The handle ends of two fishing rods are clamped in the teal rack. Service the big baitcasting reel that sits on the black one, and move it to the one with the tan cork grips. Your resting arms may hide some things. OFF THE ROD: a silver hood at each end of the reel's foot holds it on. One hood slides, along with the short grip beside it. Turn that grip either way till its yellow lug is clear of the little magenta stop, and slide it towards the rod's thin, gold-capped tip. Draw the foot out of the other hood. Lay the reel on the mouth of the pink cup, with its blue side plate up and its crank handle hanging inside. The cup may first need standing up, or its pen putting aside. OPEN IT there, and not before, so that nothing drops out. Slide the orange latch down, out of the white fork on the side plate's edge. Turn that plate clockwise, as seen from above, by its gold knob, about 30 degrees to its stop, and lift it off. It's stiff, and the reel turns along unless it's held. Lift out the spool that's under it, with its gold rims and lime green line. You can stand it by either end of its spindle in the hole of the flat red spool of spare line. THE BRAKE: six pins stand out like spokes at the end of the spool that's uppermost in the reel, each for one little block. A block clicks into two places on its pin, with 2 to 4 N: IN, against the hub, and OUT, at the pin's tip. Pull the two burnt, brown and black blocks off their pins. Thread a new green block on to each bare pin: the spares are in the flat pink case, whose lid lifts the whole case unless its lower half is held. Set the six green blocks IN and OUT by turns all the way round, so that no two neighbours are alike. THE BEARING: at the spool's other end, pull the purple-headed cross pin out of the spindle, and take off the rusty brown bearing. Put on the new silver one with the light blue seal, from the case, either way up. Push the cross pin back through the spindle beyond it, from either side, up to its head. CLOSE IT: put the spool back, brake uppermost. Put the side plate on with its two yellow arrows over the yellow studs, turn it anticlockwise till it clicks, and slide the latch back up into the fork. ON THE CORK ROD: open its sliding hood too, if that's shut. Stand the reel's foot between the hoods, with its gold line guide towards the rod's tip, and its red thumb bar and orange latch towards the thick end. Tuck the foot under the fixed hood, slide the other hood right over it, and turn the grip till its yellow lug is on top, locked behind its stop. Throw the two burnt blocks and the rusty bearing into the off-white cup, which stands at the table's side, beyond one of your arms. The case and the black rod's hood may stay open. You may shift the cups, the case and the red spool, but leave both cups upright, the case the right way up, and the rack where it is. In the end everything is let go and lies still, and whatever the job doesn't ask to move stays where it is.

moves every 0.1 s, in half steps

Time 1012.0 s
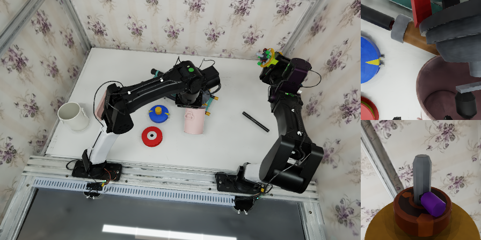C560 R592636399505520598466592482060 L509672366499596526600503493033

L501514512490496501500
L500520516488496501494
L498524516488494501500
L497524508492498501500
L501520506
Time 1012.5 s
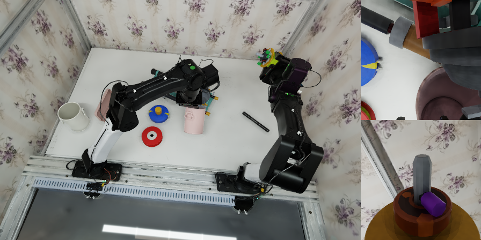C560 R592636399505520598466592482060 L509676369497598521600503497027

L500522504
L500530504
L501528508
L505522510
L507518511503502494500
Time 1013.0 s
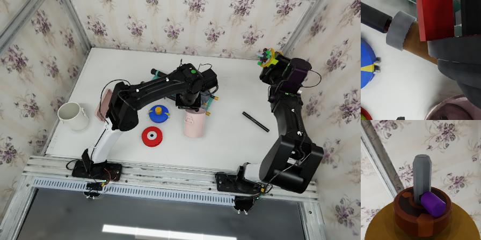C560 R592636399505520598466592483060 L508683369495598519600505497027

L507518511503502494500
L505508510503502494500
L505498508503504494500
L505492506504504496500
L505488506504504496500
